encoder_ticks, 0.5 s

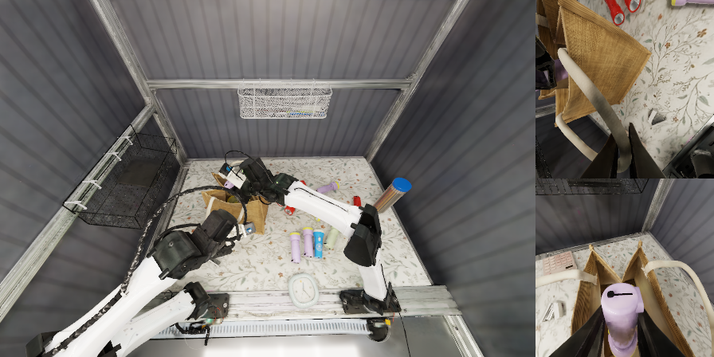R joints 52 122 116 -30 -5 -12, 354 187 243, 41 70 -59, 89 -43 11, 35. L joints -45 51 57 -66 -20 36, 189 201 216, 57 -8 -82, -80 -28 -53, 10. Camera -51 61 796, 63 -1 -78, -2 -100 0
2645,3439,3369,1709,1994,1908,35,1538,2627,2697,1294,1818,2458,10

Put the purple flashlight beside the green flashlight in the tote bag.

2643,3441,3372,1708,1993,1909,58,1538,2627,2697,1294,1818,2458,0
